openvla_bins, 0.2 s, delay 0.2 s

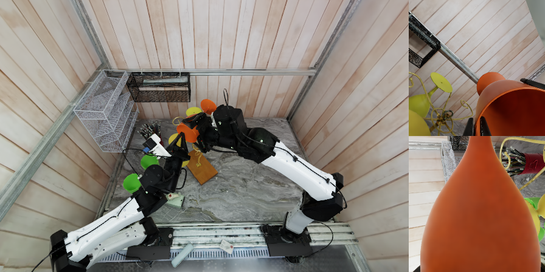R -52 -20 586, -78 -18 60, 30 74 60, 80. L -84 0 605, 19 -89 41, 59 -23 -77, 5. Camera 882, 0 -63 -78

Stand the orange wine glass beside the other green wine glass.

128 128 128 128 128 128 255 128 128 128 128 128 128 0
